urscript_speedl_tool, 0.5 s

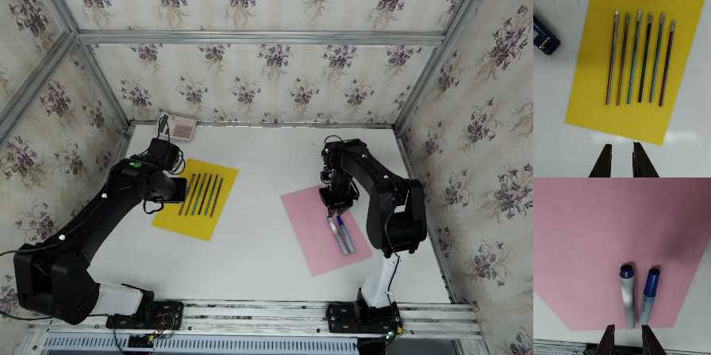R 220 795 412, 5 97 -23, 98 0 21, 21. L -261 714 426, 1 93 36, 100 0 -2, 15. Camera 868, 0 82 57, 100 -1 0

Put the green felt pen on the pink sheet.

speedl(in_tool([0.059, 0.034, -0.082, 0.10, 0.41, 1.07]), a=5) # right
rq_move(203) # right
speedl(in_tool([0.000, 0.000, 0.000, 0.00, 0.00, 0.00]), a=5) # left
rq_move(209) # left
